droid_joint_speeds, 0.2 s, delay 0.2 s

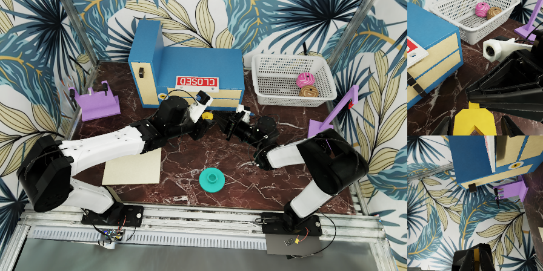R joints 31 93 26 71 -27 105, 313 -28 192, 53 85 6, -19 18 -97, 4. L joints -46 77 48 2 2 0, 292 0 195, 59 -66 -46, -74 -68 2, 45. Camera -173 6 848, 52 0 -86, 4 -100 2

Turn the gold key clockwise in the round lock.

[0.00, 0.00, 0.00, 0.00, 0.00, 0.00, 1.00, 0.02, 0.00, 0.03, -0.03, 0.02, 0.01, 0.50]
